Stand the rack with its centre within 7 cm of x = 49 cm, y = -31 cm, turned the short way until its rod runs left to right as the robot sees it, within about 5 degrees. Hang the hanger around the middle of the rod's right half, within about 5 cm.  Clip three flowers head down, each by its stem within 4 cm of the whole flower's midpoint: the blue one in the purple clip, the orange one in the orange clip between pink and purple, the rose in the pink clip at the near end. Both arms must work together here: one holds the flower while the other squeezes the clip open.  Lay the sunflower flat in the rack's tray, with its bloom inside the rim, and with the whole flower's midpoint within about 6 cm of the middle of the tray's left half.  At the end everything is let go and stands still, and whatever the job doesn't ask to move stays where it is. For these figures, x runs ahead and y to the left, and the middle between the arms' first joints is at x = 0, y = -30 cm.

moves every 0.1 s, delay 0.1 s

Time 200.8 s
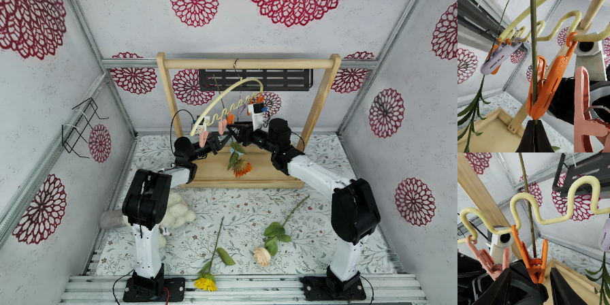C550 R504640400418501558553541574044 L505651399589478540523447418003

R521495494
R519498494
R517497494
R518495494
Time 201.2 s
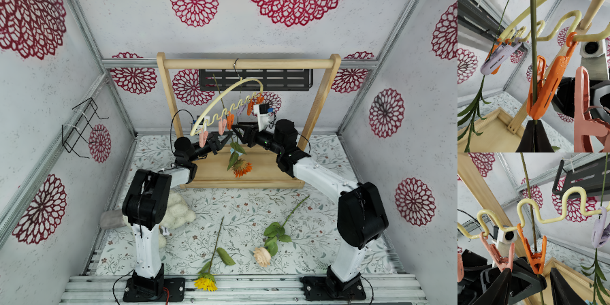C550 R508639398418501557553541575044 L505651399589478540523447418003

R518494494
R517494496
R514495498
R512496499
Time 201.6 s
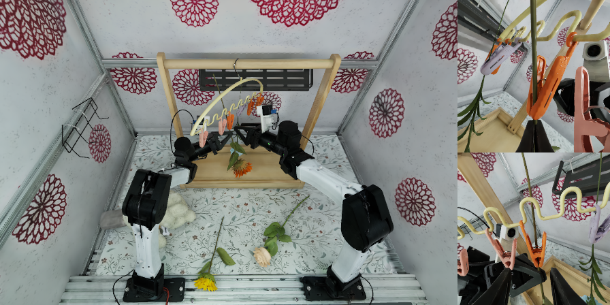C550 R510638397418500557552541575044 L505651399589478540523447418003

R511497500
R511497500499503499500
R511496500499503499500
R509497500
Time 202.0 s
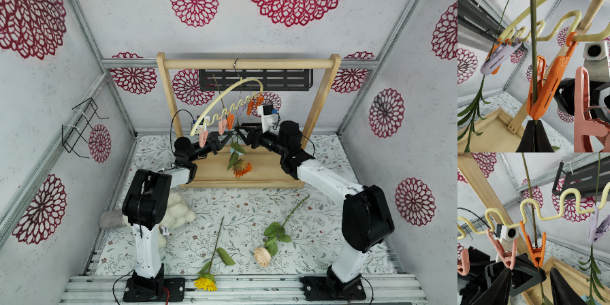C550 R511637396418500558553541575044 L505651399589478540523447418003

R506501500
R502505501
R501508502
R501506502
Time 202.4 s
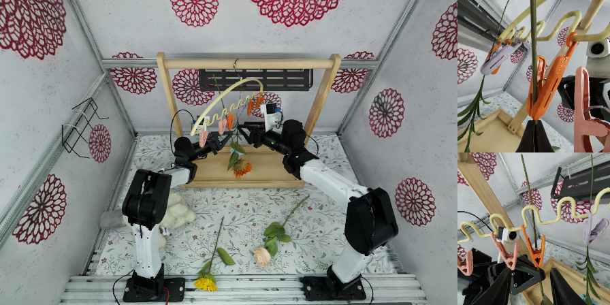C550 R512636396419500558553541574044 L505651399589478540523447418003

R500503502
R500501502
hold
hold
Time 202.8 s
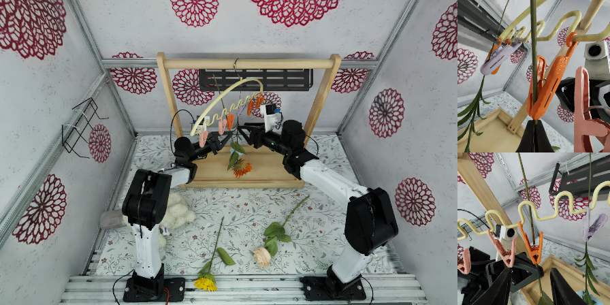C550 R513637396419502559554542573044 L505651399589478540523447418003

hold
L500499500500500499535
L500500500500500499535
L500501500500500499523
